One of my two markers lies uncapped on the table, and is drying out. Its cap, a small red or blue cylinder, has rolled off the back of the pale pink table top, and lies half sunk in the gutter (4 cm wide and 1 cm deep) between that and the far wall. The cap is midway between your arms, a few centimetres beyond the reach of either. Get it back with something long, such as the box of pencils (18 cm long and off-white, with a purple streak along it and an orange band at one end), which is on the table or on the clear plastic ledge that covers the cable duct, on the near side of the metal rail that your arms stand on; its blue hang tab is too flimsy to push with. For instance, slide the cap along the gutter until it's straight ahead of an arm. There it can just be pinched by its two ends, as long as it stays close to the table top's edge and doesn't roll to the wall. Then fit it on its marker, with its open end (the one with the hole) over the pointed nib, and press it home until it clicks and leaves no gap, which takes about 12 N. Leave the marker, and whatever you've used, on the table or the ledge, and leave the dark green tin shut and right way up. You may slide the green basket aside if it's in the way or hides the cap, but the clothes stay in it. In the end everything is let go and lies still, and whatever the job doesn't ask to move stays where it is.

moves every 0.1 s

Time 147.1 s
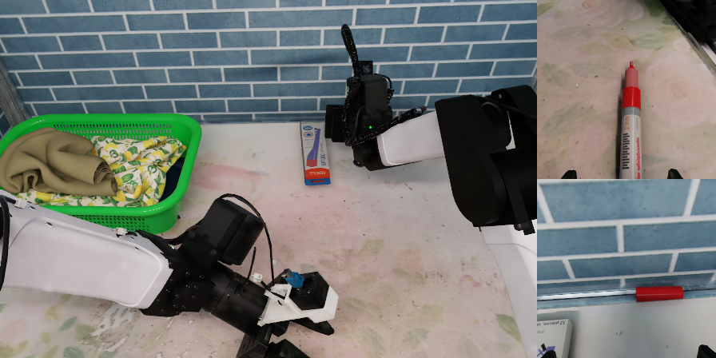C542 R536627435504537593600500496079 L511632310583551475471500404051

R513509518499495498500
R505507511498495498500
R503506509498495498500
R504505508499495499500
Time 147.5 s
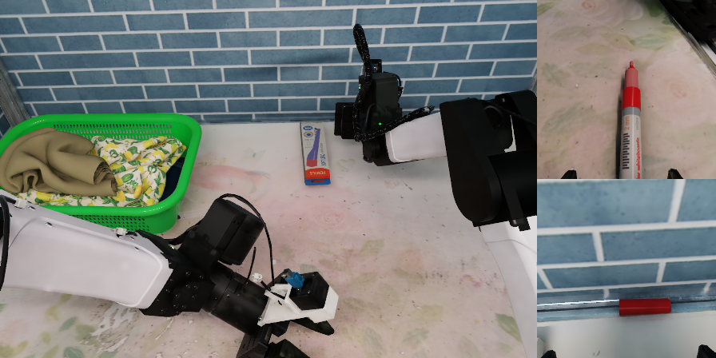C542 R540628439503537593600500497079 L511632310583551475471500404051

R505506508499496499500
R506508507499496499500
R507507507499497498500
R505505505499497498500
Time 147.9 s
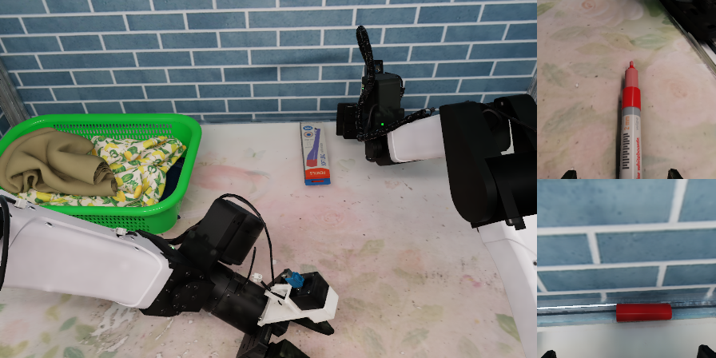C542 R541630442502537593600500498079 L511632310583551475471500404051

R504503505499497499500
R504504505499497499500
R504504506499497499500
R504505504499497499500
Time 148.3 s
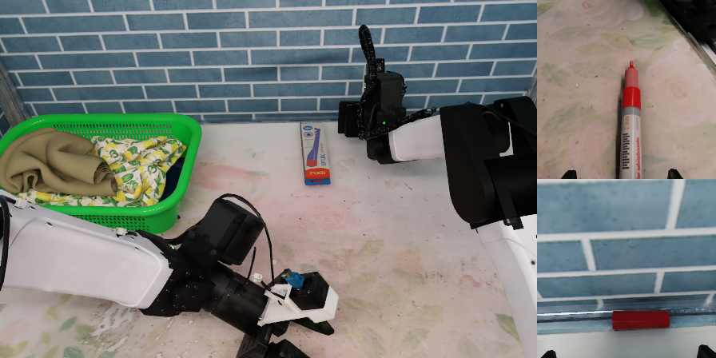C542 R542630443501536593600500499079 L511632310583551475471500404051

R502505501498497498500
R501504500498497498500
R500503500498497499500
R500502500499497499500
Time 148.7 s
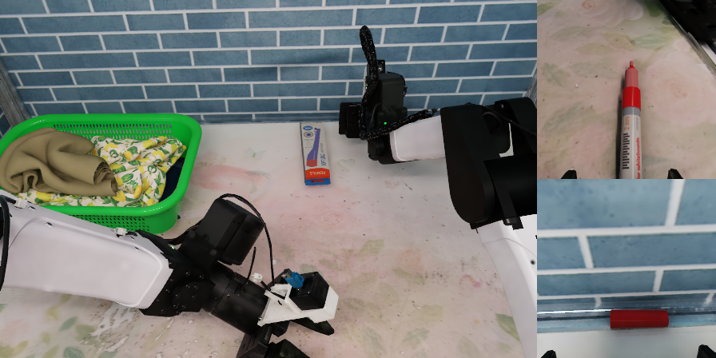C542 R542631444501537593600500500079 L511632310583551475471500404051

hold
hold
hold
hold
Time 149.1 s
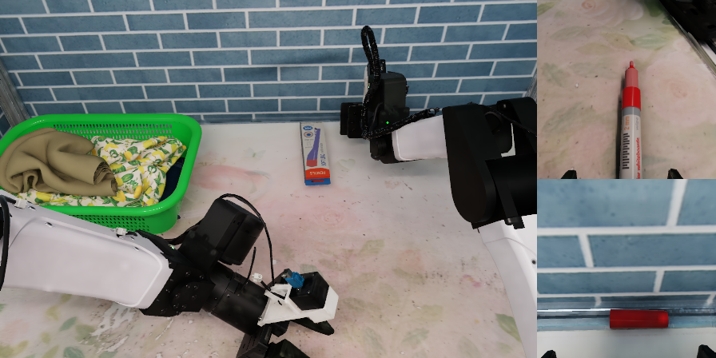C542 R543631444499537593600499501079 L511632310583551475471500404051

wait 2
R501504502499500500500 L504501499
R502506505 L508502499501500499500
R504511512498501500500 L516506497501501498500
R507515517 L522509495
